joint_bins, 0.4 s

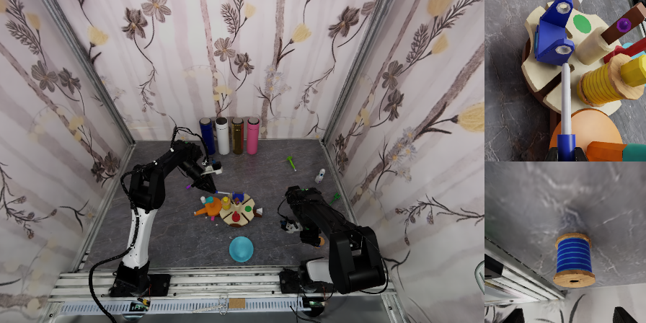R joints 9 76 44 -74 26 -58, 141 -356 80, -18 -48 -86, 94 -33 -2, 61. L joints -17 137 117 -88 51 77, 351 59 91, -42 -66 -63, -88 13 45, 12. Camera -141 -59 877, 64 -1 -77, -2 -100 0

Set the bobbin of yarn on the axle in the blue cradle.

117 128 113 149 131 115 153 128 128 128 128 128 128 0
